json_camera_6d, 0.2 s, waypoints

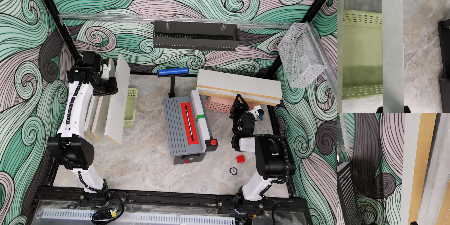R 337 -69 999, 11 -85 52, -2 52 85, 29. L -241 -97 902, 23 9 97, 97 -13 -21, 15. Camera 1000, 2 -51 -86
{"right": {"position": [0.337, -0.069, 0.999], "rotation": [0.994, 0.103, -0.037, -0.022, 0.520, 0.854], "gripper": 0.029}, "left": {"position": [-0.241, -0.097, 0.902], "rotation": [-0.104, -0.988, 0.116, 0.968, -0.127, -0.214], "gripper": 0.015}}

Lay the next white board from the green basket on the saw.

{"right": {"position": [0.337, -0.069, 0.999], "rotation": [0.994, 0.104, -0.037, -0.023, 0.520, 0.854], "gripper": 0.030}, "left": {"position": [-0.212, -0.085, 0.866], "rotation": [-0.204, -0.970, 0.129, 0.888, -0.239, -0.394], "gripper": 0.000}}
